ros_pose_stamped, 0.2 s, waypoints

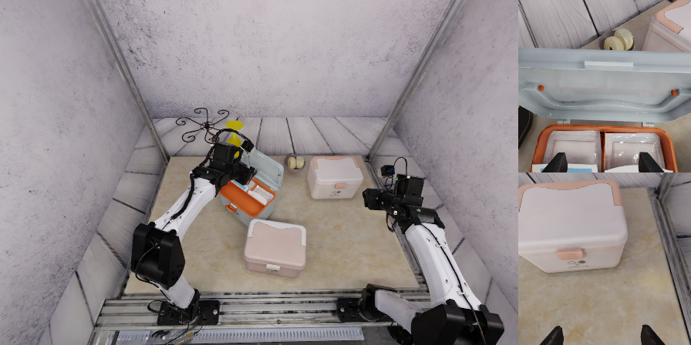R 329 -352 245, 75 -5 -65, -7 -100 0, 58. L 440 101 263, 63 -50 -59, -62 -79 0, 50. Camera -121 75 900, 65 -2 -76, -2 -100 1
right_pose: {position: {x: 0.3293, y: -0.3523, z: 0.2453}, orientation: {x: 0.909, y: -0.031, z: 0.416, w: 0.012}}
right_gripper: {position: 0.0581}
left_pose: {position: {x: 0.4400, y: 0.1010, z: 0.2634}, orientation: {x: 0.844, y: -0.291, z: 0.426, w: 0.149}}
left_gripper: {position: 0.0500}

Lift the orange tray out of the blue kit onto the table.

right_pose: {position: {x: 0.3292, y: -0.3523, z: 0.2454}, orientation: {x: 0.909, y: -0.031, z: 0.416, w: 0.013}}
right_gripper: {position: 0.0589}
left_pose: {position: {x: 0.4145, y: 0.1202, z: 0.2550}, orientation: {x: 0.851, y: -0.306, z: 0.401, w: 0.147}}
left_gripper: {position: 0.0507}
